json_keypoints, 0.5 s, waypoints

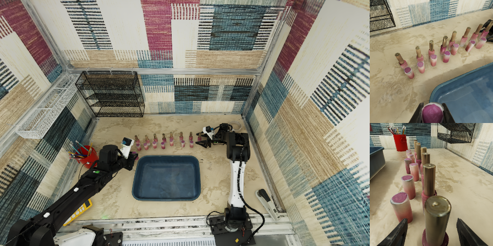R 498 -239 34, 26 95 -16, 96 -27 0, 66. L 344 140 170, 69 -44 -58, -54 -84 1, 24. Camera -116 -48 911, 65 -10 -75, -14 -99 2
{"right": {"points": [466.3, -353.3, 52.8, 456.8, -227.6, 34.2, 539.3, -250.5, 34.0]}, "left": {"points": [261.4, 193.1, 239.0, 332.2, 121.8, 170.0, 355.5, 158.5, 169.6]}}

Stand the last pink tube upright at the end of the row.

{"right": {"points": [466.4, -365.2, 54.5, 458.1, -239.3, 35.8, 541.1, -263.8, 34.5]}, "left": {"points": [261.6, 193.1, 239.4, 338.8, 131.7, 170.3, 349.5, 148.6, 170.2]}}
